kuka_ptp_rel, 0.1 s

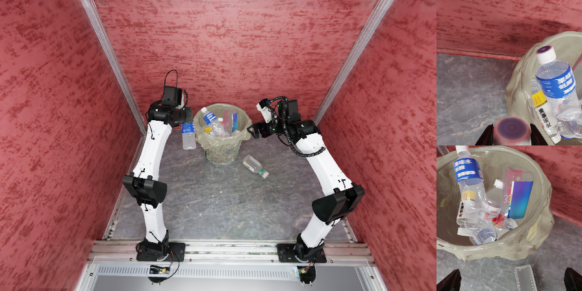R joints 18 101 113 -49 -16 -7, 449 -111 343, 65 48 -59, 56 -83 -6, 89. L joints -10 113 135 -65 1 -16, 496 212 351, 72 -14 -68, 0 -98 21, 29. Camera -126 68 903, 63 -1 -77, 1 -100 1

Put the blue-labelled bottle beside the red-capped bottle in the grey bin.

R: PTP_REL {A1 -0.54, A2 0.19, A3 -0.19, A4 -1.02, A5 -0.48, A6 -0.84}
R: GRIP(89.4)
L: PTP_REL {A1 -0.52, A2 -0.06, A3 0.81, A4 0.78, A5 0.04, A6 0.15}
L: GRIP(0.0)
